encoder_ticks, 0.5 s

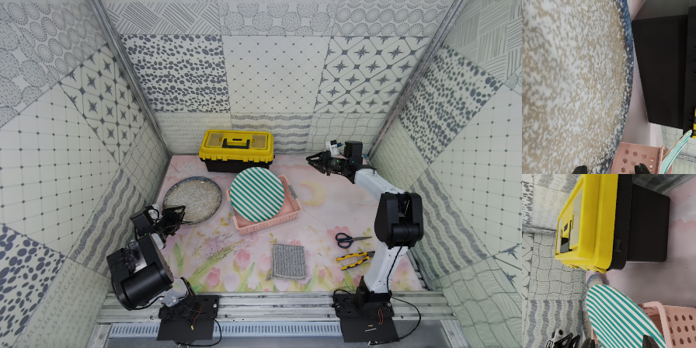R joints 0 112 85 -6 -50 46, 517 -162 199, 52 78 -35, 5 -44 -90, 30. L joints 34 83 27 17 47 -49, 334 384 85, 84 -31 -44, 36 -29 89, 26. Camera -117 60 882, 63 -1 -77, -1 -100 1
2053,3319,3013,1977,1478,2575,30,2436,2992,2351,2236,2584,1492,26

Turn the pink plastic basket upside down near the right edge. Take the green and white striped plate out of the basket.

2032,3394,2729,2660,1315,2957,30,2250,3259,2826,1711,2734,1980,26
